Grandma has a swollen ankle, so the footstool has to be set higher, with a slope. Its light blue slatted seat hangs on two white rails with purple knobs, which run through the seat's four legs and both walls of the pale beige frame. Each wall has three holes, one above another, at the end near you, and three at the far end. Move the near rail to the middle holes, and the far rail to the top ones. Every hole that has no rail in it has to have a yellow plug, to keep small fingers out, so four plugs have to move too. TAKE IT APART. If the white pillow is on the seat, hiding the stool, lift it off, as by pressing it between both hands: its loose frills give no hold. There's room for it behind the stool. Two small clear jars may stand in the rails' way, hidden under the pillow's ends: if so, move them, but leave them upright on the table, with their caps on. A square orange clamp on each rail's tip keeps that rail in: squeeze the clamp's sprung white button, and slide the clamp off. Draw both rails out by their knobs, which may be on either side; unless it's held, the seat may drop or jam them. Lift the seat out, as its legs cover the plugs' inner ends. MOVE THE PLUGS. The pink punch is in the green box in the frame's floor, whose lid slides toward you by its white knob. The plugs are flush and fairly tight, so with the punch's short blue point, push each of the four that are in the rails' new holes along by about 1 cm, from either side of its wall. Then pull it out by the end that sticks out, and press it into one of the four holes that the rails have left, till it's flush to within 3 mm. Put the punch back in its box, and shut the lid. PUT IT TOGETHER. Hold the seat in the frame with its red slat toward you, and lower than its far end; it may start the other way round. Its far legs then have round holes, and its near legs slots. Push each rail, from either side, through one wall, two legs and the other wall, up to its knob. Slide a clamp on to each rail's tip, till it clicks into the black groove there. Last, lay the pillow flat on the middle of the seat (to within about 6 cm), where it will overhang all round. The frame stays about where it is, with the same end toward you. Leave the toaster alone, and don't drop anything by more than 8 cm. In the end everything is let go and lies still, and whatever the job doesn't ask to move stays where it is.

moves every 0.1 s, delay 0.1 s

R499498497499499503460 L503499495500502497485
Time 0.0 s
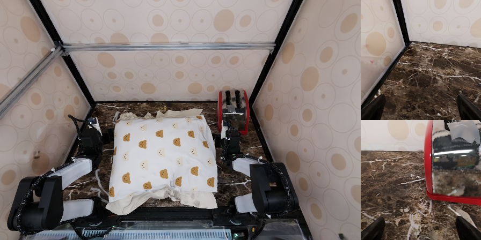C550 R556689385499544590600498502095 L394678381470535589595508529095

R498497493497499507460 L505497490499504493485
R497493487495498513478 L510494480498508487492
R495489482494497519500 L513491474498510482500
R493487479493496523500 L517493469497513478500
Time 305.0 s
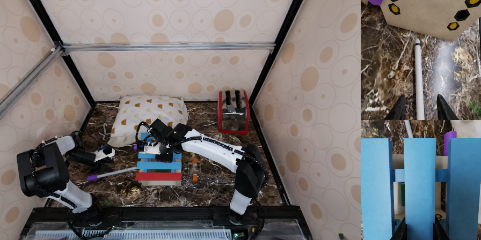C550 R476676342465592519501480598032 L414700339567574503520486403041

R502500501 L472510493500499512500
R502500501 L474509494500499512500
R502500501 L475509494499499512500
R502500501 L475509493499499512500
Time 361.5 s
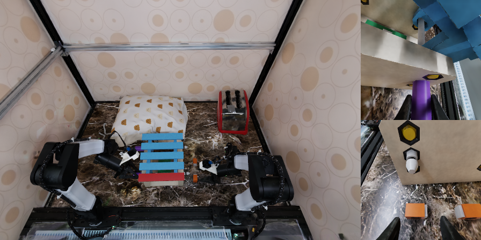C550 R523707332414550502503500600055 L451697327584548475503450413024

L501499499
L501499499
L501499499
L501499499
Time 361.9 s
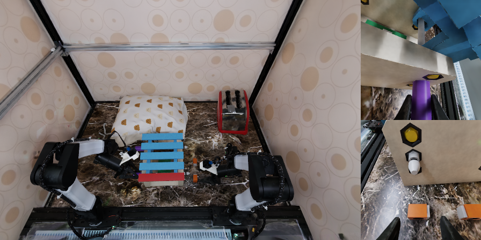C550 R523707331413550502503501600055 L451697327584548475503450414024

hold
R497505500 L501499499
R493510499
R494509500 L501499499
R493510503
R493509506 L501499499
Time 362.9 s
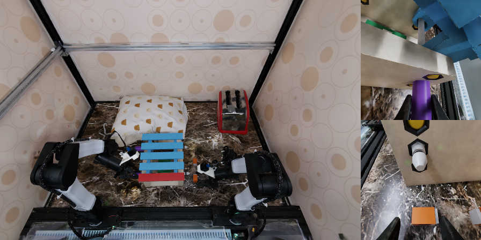C550 R521711329413549501503503600055 L451697327584548475503450414024

R493509505
R495507506503500499500
R497505506503500499500
R498503506503500499500
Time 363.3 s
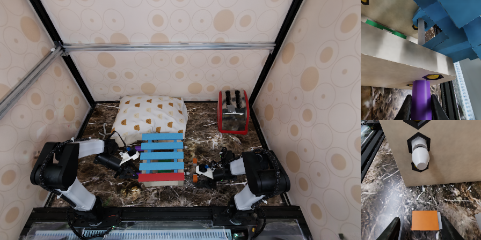C550 R519713329413549501503504600055 L451697327584548475503450414024

R498502505
R498502504 L501499499
R498502503
R499502503
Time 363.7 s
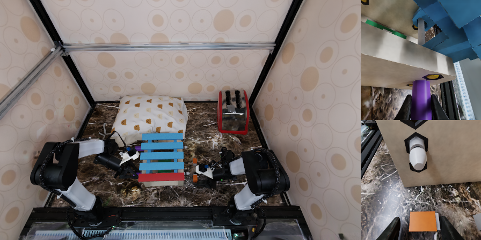C550 R519713330413549502503503600055 L451697327584548475503450414024

R500502502
R500502502
R500502501
hold
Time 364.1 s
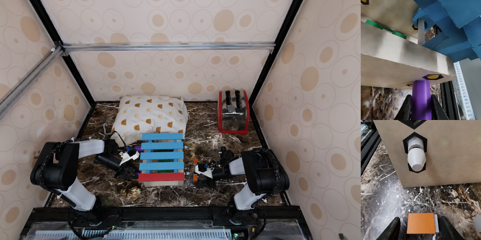C550 R518714330413549502503502600055 L451697327584548475503450414024

hold
hold
hold
hold
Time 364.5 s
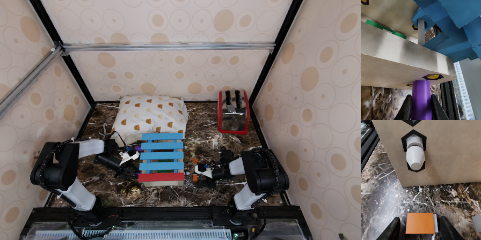C550 R518714330413550502503501600055 L451697327584548475503450414024

R500500500500500500495
R500500499500500500495
R500500500500500500490
R500500499500500500490
R500499500500500500490
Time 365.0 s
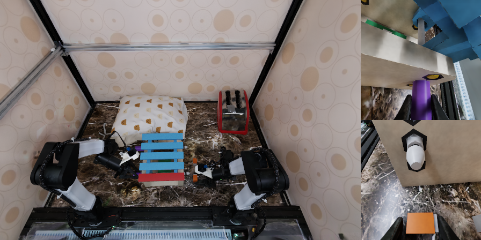C550 R518714330413550502503501600045 L451697327584548475503450414024

R500500500500500500490
R500500500500500500490
R500499500500500500490
R500500500500500500490
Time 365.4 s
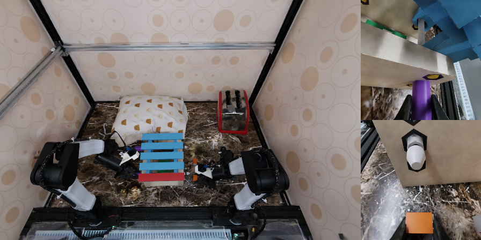C550 R518714330413550502503502600033 L451697327584548475503450414024

R500500500500500500490
R500500500500500500495
R500500500500500500495
R500490500500500500495
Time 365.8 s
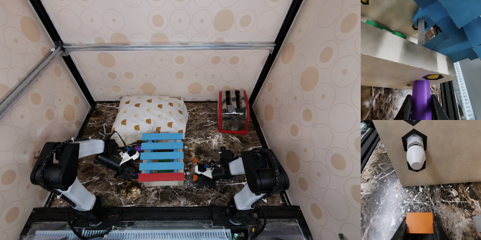C550 R518714330413550502503502600031 L451697327584548475503450414024

R500481500500500500505
R501466501501498500500
R501455502500495500500
R498457500498494500500
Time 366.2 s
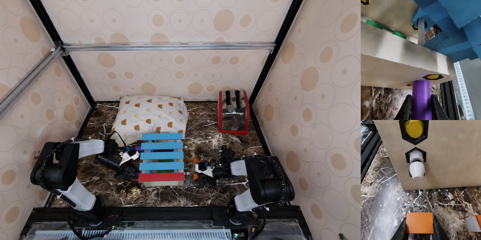C550 R519708331413550503503499600031 L451697327584548475503450414024

R496464494496494500500
R494479488494495500500
R492488489495496500500
R491493495498498501500
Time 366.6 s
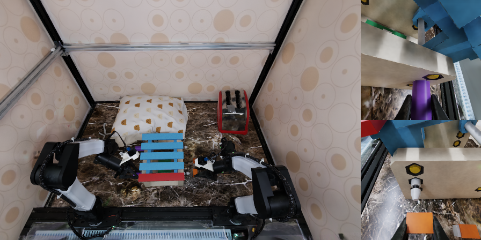C550 R517699331414551498497500600031 L451697327584548475503450414024

R492493500
R495493503
R497495504
R499496503
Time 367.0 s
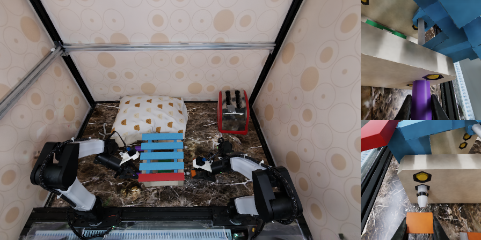C550 R515698330414550495496503600031 L451697327584548475503450414024

R499497503
R499497502
R499497502
R499497502
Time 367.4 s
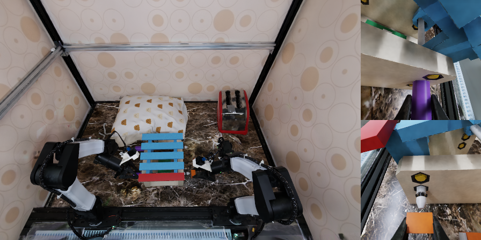C550 R515697330414550496496503600031 L451697327584548475503450414024

R500498501
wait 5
R498499502
R497499503500501499500
R495499503
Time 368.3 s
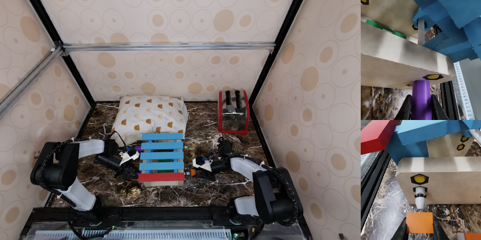C550 R515697330413550496496501600031 L451697327584548475503450414024

R494499503
R494500503
R494501503
R493501502
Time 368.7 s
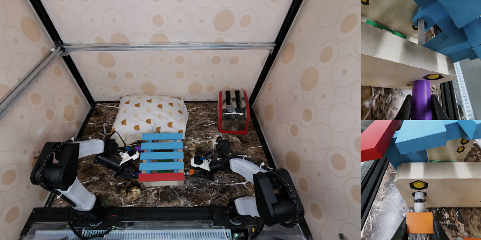C550 R513696331414550496496501600031 L451697327584548475503450414024

R493501501
R493500502
R493499503501501501500
R492499503 L501498499
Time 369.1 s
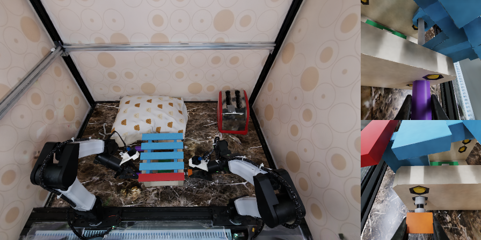C550 R511697330414551496496502600031 L451697327584548475503450414024

R491498503 L501498499
R491497503 L502498499499499498500
R491497503 L502497499
R491496503502501502500 L502497500
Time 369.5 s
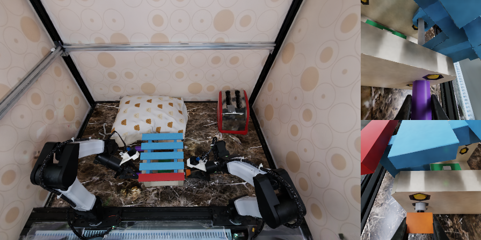C550 R509697330414551496496502600031 L451697327584547475503449414024

R491496503502500503500 L502497500
R491496503502500503500 L502497500
R491496502 L502497500
R493497501501499502500 L501498500
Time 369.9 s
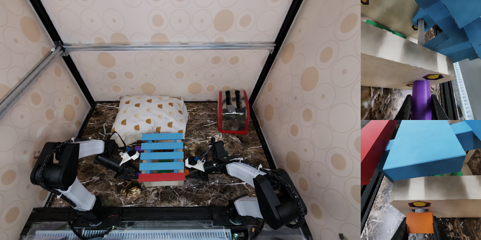C550 R507697330414551496496502600031 L451697327585547475503449414024

R496498501500500501500 L500499500500500500500
R497498501
R497498501
R497498501
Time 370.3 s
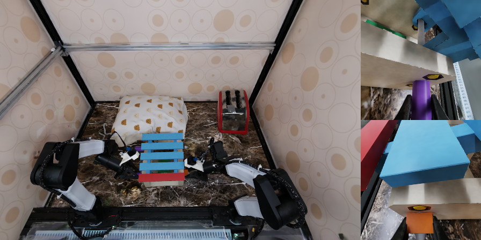C550 R506697330414551496497502600031 L451697327585547475503449414024

R498498501
R498498501
R498498501
R498498501
R498498501
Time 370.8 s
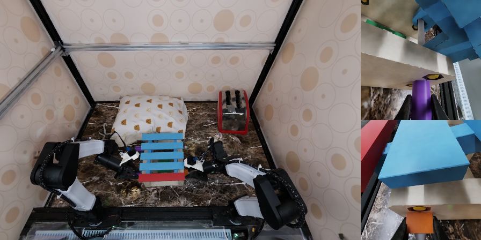C550 R506697330414551496497502600031 L451697327585547475503449414024

R499498501
R499498501
R499498501
R499498501
R499498501
R499498501501499501524
R499498501501499501524
R499499500500499501516
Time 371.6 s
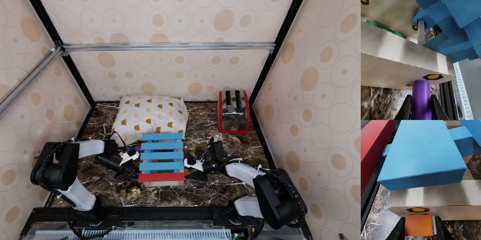C550 R506697330414551496497501600039 L451697327585547475503449414024

hold
R501503499
R501503499
R505503499
R508503499
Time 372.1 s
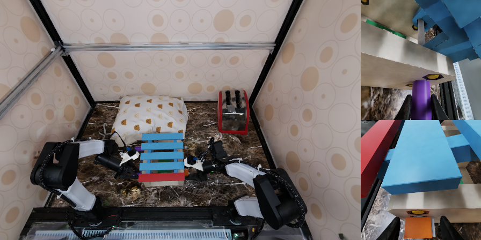C550 R505696330413549496496500600055 L451697327585547475503449414024

R511503499
R510503499
R511503499498501498500
R511503498498501498500
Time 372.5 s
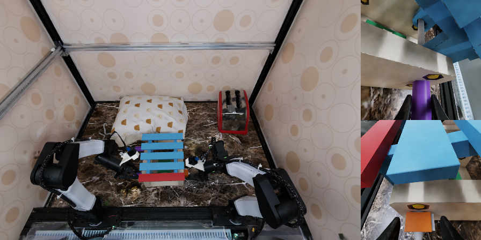C550 R507696330413549496495500600055 L451697327585547475503449414024

R513503498498501498500
R510502498498501498500
R507501498498501498500
R505501497498501498500
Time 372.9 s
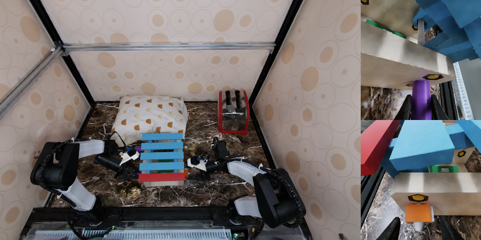C550 R509696330413549496495500600055 L451697327585547475503449414024

R504501498498501498500
R504501499
R504501499
R504501500
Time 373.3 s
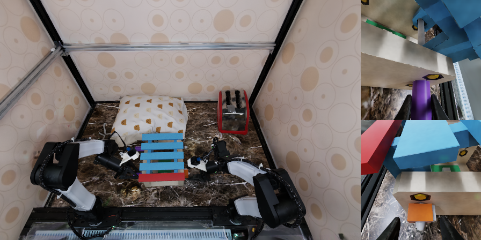C550 R509696330413550495495501600055 L451697327585547475503449414024

R503501500
hold
hold
hold
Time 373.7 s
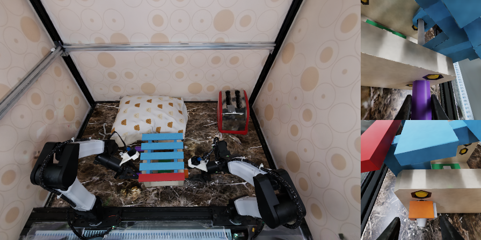C550 R510697330414550495496502600055 L451697327585547475503449414024

hold
hold
L500500500500500500521
L500500500500500500521
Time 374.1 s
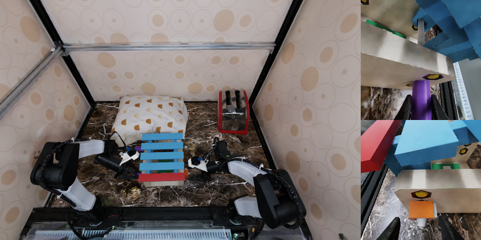C550 R510696330414550495496502600055 L451697327585547475503448415028

L500502503502500500512
L498506507504500501500
L498506507504500501500
L498506507504500501500
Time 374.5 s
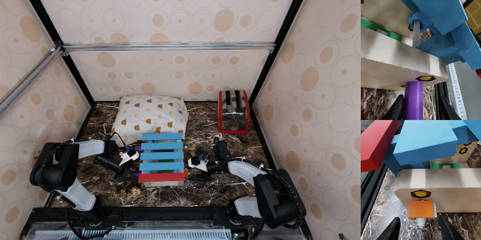C550 R510697330414550496496502600055 L451695325585545473502445416045

R509501501 L490502506504500500500
R518501501 L480498505504500500500
R529504505 L470494504504501501500
R533507504498497501500 L463493501504502503500
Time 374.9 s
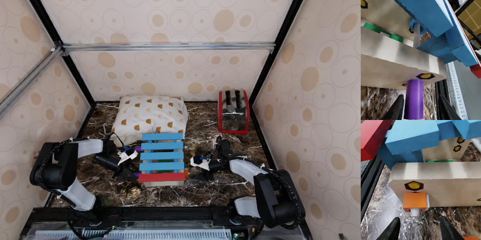C550 R514697333414552500499499600055 L449693327587543476503447415045

R525511511496496502500 L470495509507504505500
R514511516497494504500 L479499518509507507500
R505509517498494505500 L487502523510508508500
R502509520498497505500 L490505529511506509500
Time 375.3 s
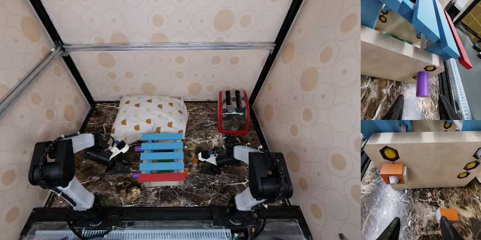C550 R523701341416554500499499600055 L442688334588543482505454411045

R501510521498500505500 L492506532512505509500
R500512520497501504500 L493507534512505509500
R498510516497502504500 L492509535512504510500
R497507511498502504500 L492511531510503510500
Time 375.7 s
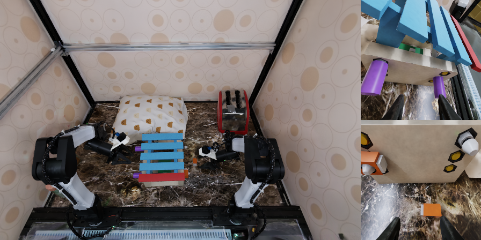C550 R525704348415553499498499600055 L442685343587546485503464407045

R497505506497502504500 L492513526509502509500
R497505504496502504500 L492514523507502509500
R497505503496502504500 L492515520506502509500
R497503501495501504500 L492515516505502509500
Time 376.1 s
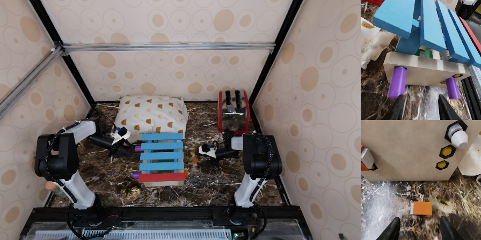C550 R525706353415553501499497600055 L442683352587549489503473404045

R496502499495501504500 L492515513505502509500
R496501497495501504500 L491515513505501509500
R496501495495501504500 L491515514505501509500
R496501494495501504500 L491515515505501509500
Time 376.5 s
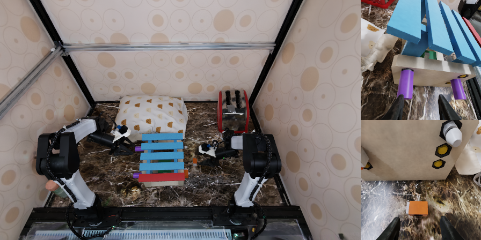C550 R525707354415553502500496600055 L442683355587549491503476403045

R496501494495501504500 L491515515505502509500
R497502494495500504500 L492516513504502509500
R497502494496500503500 L492517510503502509500
R498502494497500502500 L492517506502501509500
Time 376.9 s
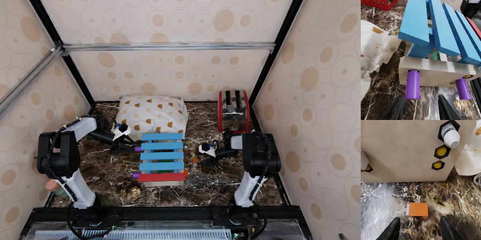C550 R524707354414551501501499600055 L442682357586550492503479402045

R499500496 L491517506502501509500
R500500497 L491517506502501509500
L491517505503501509500
L492515505502501508500
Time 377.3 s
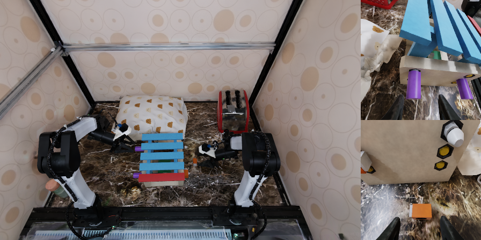C550 R524707353413550500501501600055 L442683358586551492503479402045

L493511503501501506500
L495508501500501504500
L497504501
hold
